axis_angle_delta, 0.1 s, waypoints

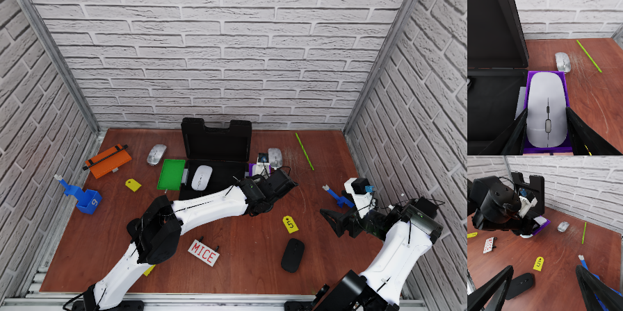R 236 -334 243, 72 56 -41, 61 -79 -1, 92. L 385 -146 128, 79 -6 -61, -6 -100 2, 55. Camera -119 -43 881, 63 -1 -77, 0 -100 2

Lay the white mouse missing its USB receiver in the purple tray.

right position: -0.1 0.1 0.0; rotation: -0.23 -0.89 0.40 0.1; gripper: 9.2
left position: -0.1 0.0 0.1; rotation: 0.15 0.02 -0.99 0.3; gripper: 5.0
